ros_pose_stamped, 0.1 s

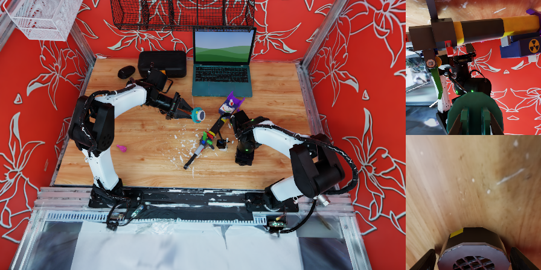R 191 -200 17, 0 0 -100, 99 -17 0, 76. L 305 16 154, -23 -92 -30, 93 -30 19, 26. Camera -154 -33 869, 46 0 -89, 2 -100 1
right_pose: {position: {x: 0.1908, y: -0.2004, z: 0.0171}, orientation: {x: 0.764, y: 0.646, z: 0.000, w: 0.002}}
right_gripper: {position: 0.0760}
left_pose: {position: {x: 0.3052, y: 0.0162, z: 0.1541}, orientation: {x: 0.684, y: 0.428, z: -0.426, w: 0.409}}
left_gripper: {position: 0.0259}

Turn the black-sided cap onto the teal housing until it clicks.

right_pose: {position: {x: 0.1909, y: -0.2003, z: 0.0171}, orientation: {x: 0.764, y: 0.645, z: 0.000, w: 0.002}}
right_gripper: {position: 0.0741}
left_pose: {position: {x: 0.3054, y: 0.0162, z: 0.1538}, orientation: {x: 0.684, y: 0.428, z: -0.426, w: 0.409}}
left_gripper: {position: 0.0150}
